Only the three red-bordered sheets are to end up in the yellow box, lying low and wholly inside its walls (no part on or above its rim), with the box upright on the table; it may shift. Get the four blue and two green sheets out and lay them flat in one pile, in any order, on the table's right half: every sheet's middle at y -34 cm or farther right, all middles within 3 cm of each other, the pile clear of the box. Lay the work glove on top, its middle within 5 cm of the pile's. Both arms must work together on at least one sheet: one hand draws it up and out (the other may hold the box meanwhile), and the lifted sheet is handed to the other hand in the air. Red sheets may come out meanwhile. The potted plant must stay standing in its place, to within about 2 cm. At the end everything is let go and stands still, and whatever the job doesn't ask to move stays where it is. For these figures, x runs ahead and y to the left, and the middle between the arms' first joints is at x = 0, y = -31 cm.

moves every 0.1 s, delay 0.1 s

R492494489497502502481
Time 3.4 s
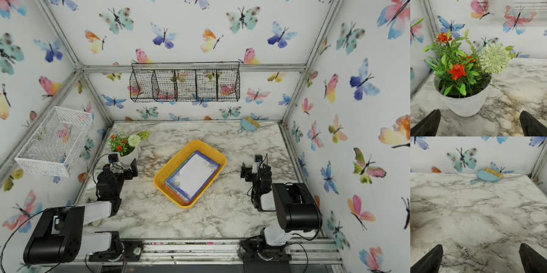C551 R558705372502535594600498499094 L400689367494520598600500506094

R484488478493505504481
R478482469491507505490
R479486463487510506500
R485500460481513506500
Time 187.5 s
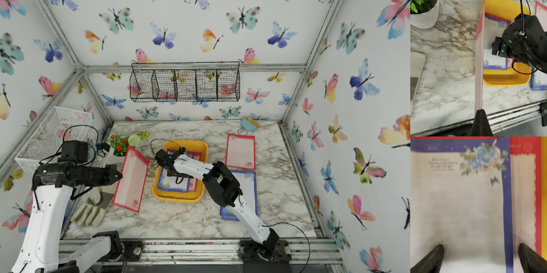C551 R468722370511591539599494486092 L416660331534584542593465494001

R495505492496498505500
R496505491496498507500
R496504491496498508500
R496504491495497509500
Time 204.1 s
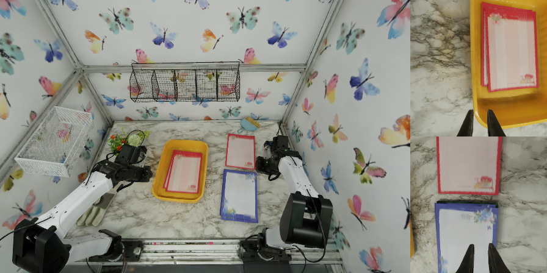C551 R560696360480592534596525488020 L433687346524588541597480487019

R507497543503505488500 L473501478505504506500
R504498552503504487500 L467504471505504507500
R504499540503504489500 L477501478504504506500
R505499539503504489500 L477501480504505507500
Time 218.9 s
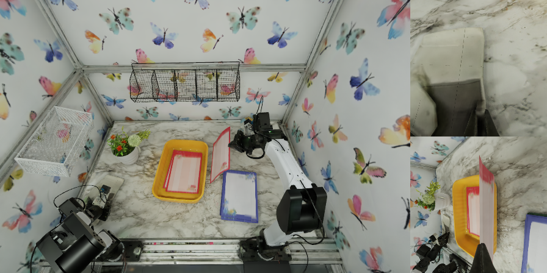C551 R524667373438568538571569491001 L381721329506573568594519471009

R468488484504506500500 L498493497497498501491
R468489484504506500500 L498490498
R468490485503506500500 L499487501
R468489485504506501500 L499485503
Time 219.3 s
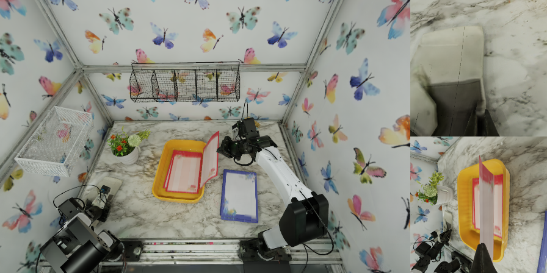C551 R509667365438569537572569493001 L380721327503576565594520473009

R467493488504507501500 L508478504
R466495491504507501500 L516471505504502499491
R465496495504507501500 L523466505505502499491
R466502504504507500500 L526462507507502498491
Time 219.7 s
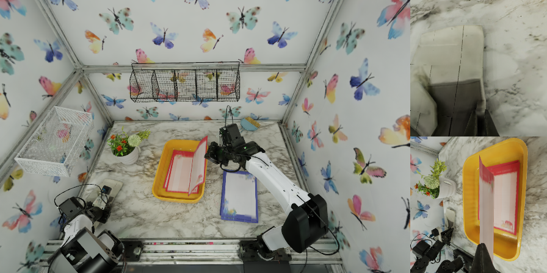C551 R496667358438570536573568494001 L383718324501579561594520473009

R467510511503508498500 L527460508507501496491
R467516517502508496500 L527459508507501495491
R468515522504508497500 L526454508507502495491
R469510527506507498500 L525451507506503495491
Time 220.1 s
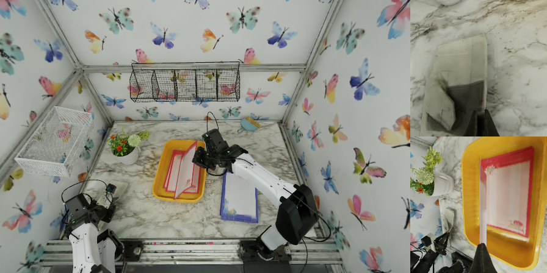C551 R484675357441573534576564492001 L391711323501579562593522471009

R470509530507507499500 L525446508507505496491
R470510530506506498500 L523442509508506496491
R470512528506506498500 L522440509508508495491
R470513527505505498500 L521439509508508495491
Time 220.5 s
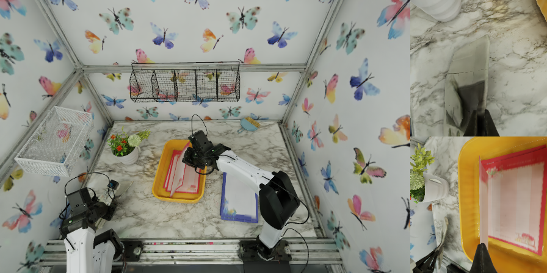C551 R474683363446576535579560492001 L397699322503580560592521467009

R479505522505505500500 L518451510508508495491
R491508518505505497500 L520452510508509495491
R501511515505505493500 L521450509508509495491
R504516515505504490500 L523439511510511496491
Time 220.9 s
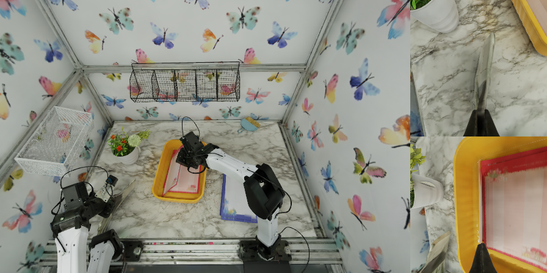C551 R468690367450579536582557491001 L400689322507581558590520462009

R503513512504503492500 L519447512511509496491
R512515507504502490500 L519448511510509495491
R519516504503502488500 L521449509509510495491
R525521503503502485500 L524439510509511495491
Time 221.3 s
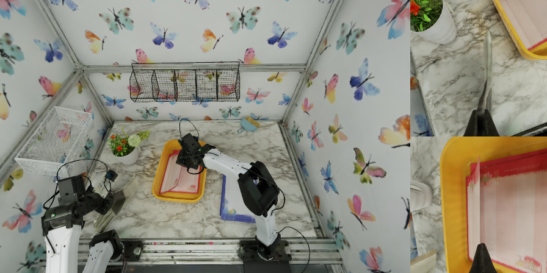C551 R469696369456582537586550491001 L404678322511581558587520455009

R523521502502502487500 L521448510511509495491
R524528500501502486500 L516463509510506494491
R523529501501502486500 L512478507509504494491
R523530501501502486500 L511479508509504494491
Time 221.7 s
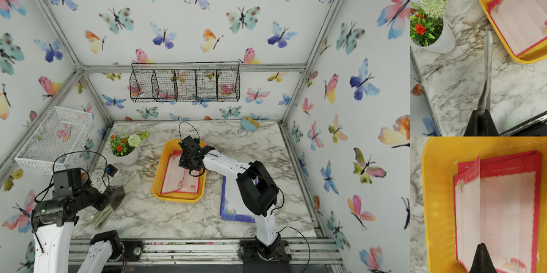C551 R474701368464586537591542492001 L407669322515581557585520450009

R519523502501502489500 L511478510510504495491
R518519502502502490500 L510477512511504495491
R516515503502503492500 L510478512511504495491
R515515504502503492500 L510482510509504495491
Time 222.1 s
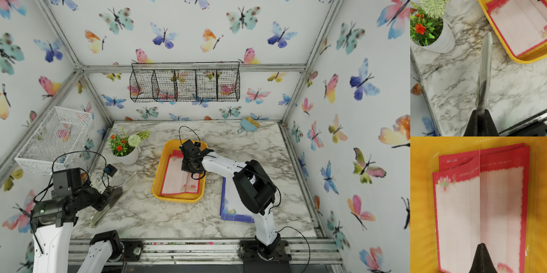C551 R477708367471589536594534492001 L407667322515580558585520451009

R514515504502503493500 L508488507506504496491
R513514505502503493500 L506493504504503497491
R513512505503503493500 L503497502502502498491
R512511505503503494500
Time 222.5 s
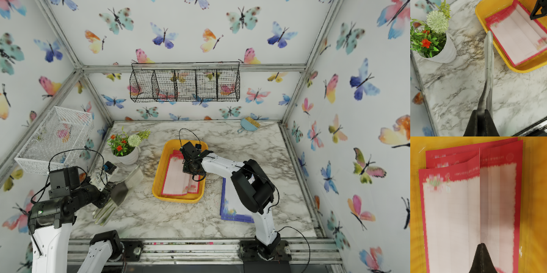C551 R479711367475590535595529492001 L409664324520575563584520449009

R512511505503502494500
R511509505503502495500
R509506505503502496500 L498501499
R508504505503503496500 L499501499
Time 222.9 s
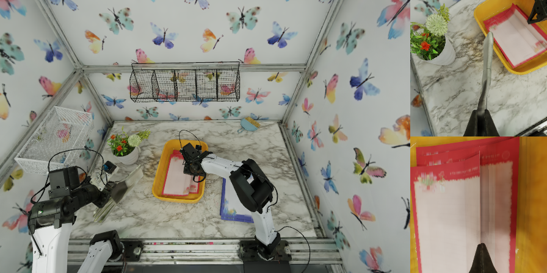C551 R480714367477591535596527492001 L410663324522574563584519449009

R508503506503503497500
R508503505503503497500
R507502505503503497500
R507502504502503497500
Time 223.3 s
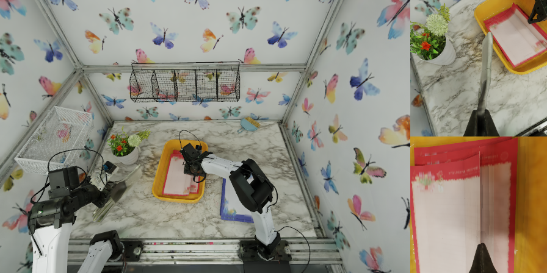C551 R481714367479591536596526492001 L410663324521574563584519449009

R505501504501502498500
R503501502
hold
hold
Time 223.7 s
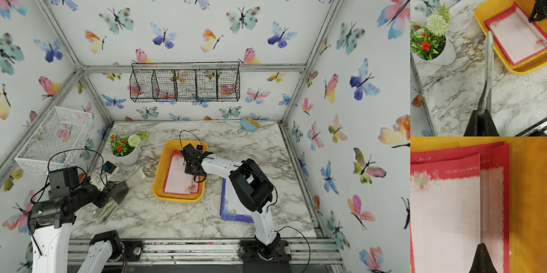C551 R482715368481591538597524491001 L410663324521574563584519449009

hold
hold
hold
hold
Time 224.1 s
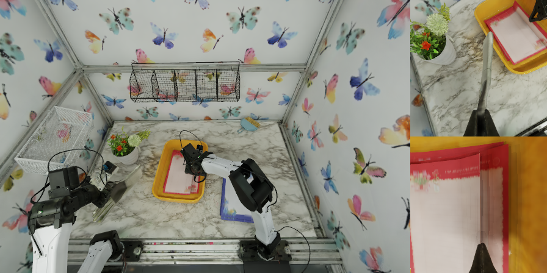C551 R483715368482591538597524491001 L409663324521575563584520449009

hold
hold
hold
hold
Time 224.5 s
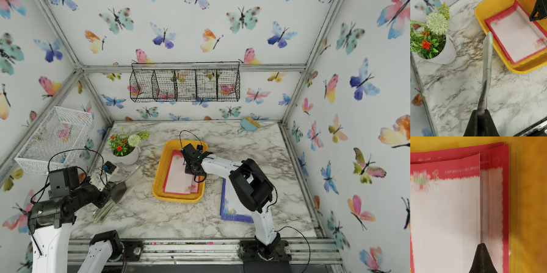C551 R483715368482591538597524491001 L409664324521575563584520449009

hold
hold
hold
hold
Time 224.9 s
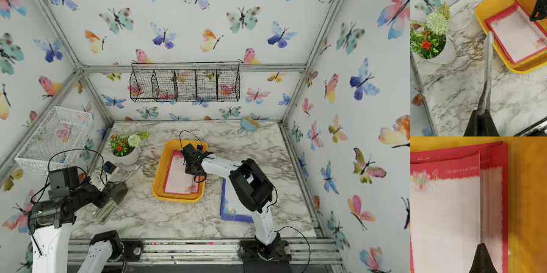C551 R483715368482591538597523490001 L409664324521575563584520449009

hold
R498499500
R498499500
hold
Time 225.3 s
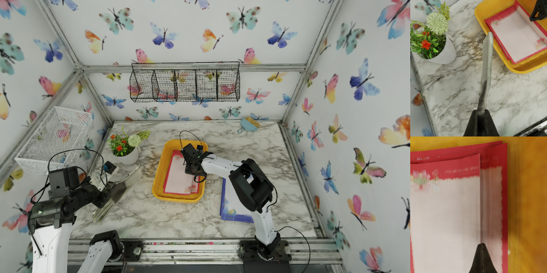C551 R483715368482591538597523490001 L409664324521575563584520449009

hold
hold
hold
hold
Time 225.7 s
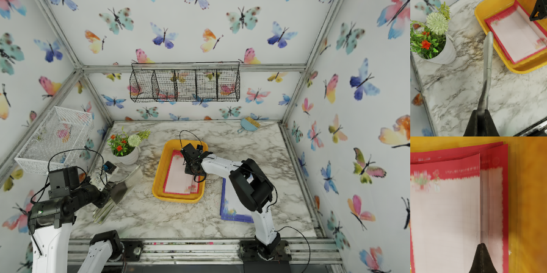C551 R483715368482591538597524490001 L409664324521575563584520449009

hold
hold
hold
hold
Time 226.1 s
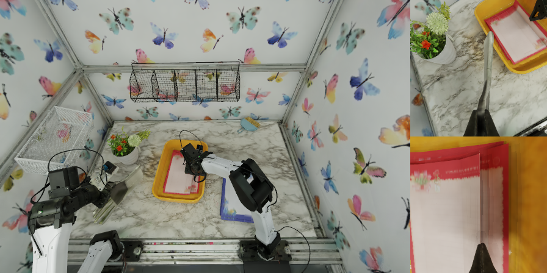C551 R482715368481591538597524490001 L409664324521575563584520449009

hold
hold
hold
hold
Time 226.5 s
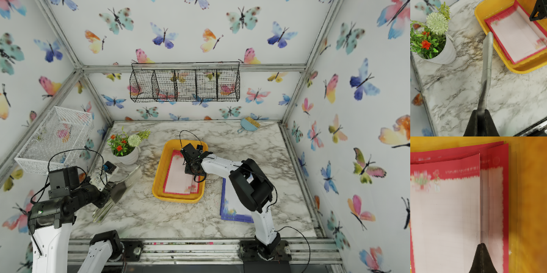C551 R482715368481591538597524490001 L409664324521575563584520449009

hold
hold
hold
hold
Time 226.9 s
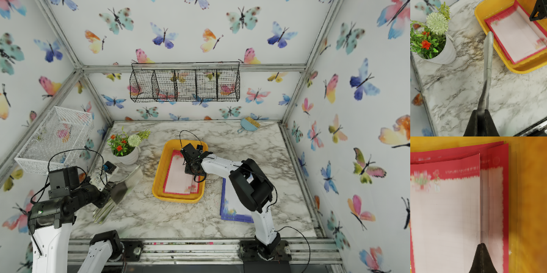C551 R482715368481591538597524490001 L409664324521575563584520449009

hold
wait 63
R500500500500500500520
R500500500500500500520
R500500500500500500514
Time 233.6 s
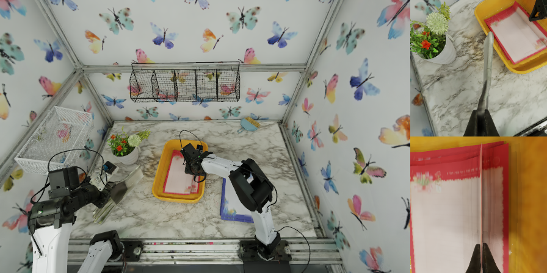C551 R482715368481591538597524490012 L409663324521575563584520449009

hold
hold
hold
R500485500
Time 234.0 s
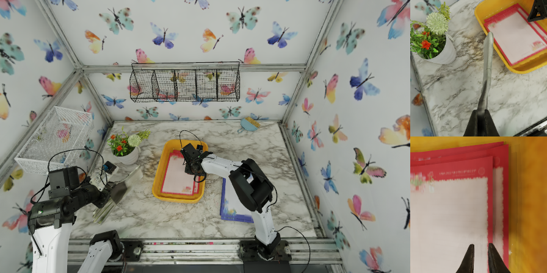C551 R482715368481591538597524490019 L409663324521575563584520449009

R499471501
R499457500500500501500
R500450498
R503455494500500501500
